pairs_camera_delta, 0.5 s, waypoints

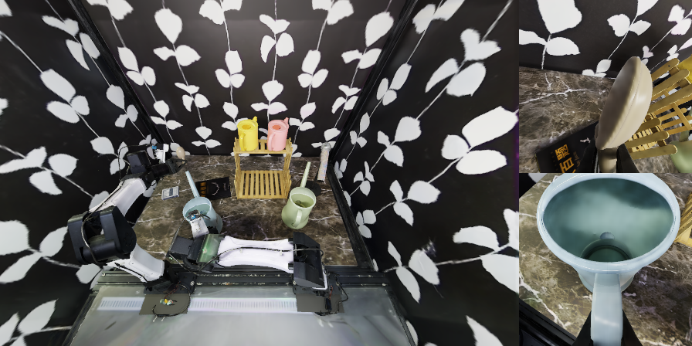R -219 236 615, -33 -4 94, 89 -35 30, 18. L -379 -53 769, 57 -36 74, 76 -9 -64, 15. Camera 799, 1 -64 -77

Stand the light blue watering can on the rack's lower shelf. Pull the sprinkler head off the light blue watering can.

R: position x=+0 y=+0 z=+0 grip=-18 | L: position x=-11 y=-18 z=-7 rotation rx=+4.0 ry=-2.7 rz=+0.5 grip=-15
